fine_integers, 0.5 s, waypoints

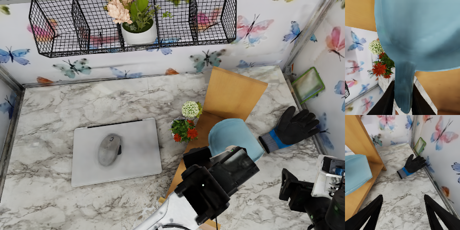R 237 -345 197, 79 -24 -56, -29 -96 0, 85. L 326 -84 180, 64 0 -77, -75 -23 -62, 30. Camera 151 1 767, 47 -6 -88, -12 -99 0
23710,-34520,19683,26363,-3839,13946,8489,32567,-8428,18043,-20452,16260,-7417,2988

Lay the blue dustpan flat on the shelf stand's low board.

23711,-34519,19683,26363,-3839,13946,8460,32302,-8388,17058,-20284,15996,-7303,0
